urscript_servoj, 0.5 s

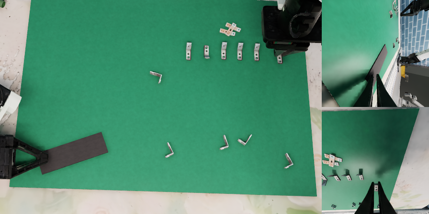R joints 3 122 94 -65 2 6, 387 -295 37, -7 -3 -100, -6 -100 4, 7. L joints -9 88 19 3 55 -15, 197 133 19, 8 -85 -52, -18 -53 83, 6. Camera 1 -3 854, 32 -8 -94, -4 -100 7
servoj([0.0502, 2.1270, 1.6337, -1.1422, 0.0391, 0.1018]) # right
rq_move(234) # right
servoj([-0.1548, 1.5370, 0.3342, 0.0531, 0.9662, -0.2563]) # left
rq_move(238) # left

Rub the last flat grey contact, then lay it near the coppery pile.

servoj([0.0477, 2.1277, 1.5966, -1.0462, -0.0003, 0.0832]) # right
rq_move(255) # right
servoj([-0.1594, 1.5390, 0.3299, 0.0342, 0.9561, -0.2571]) # left
rq_move(235) # left
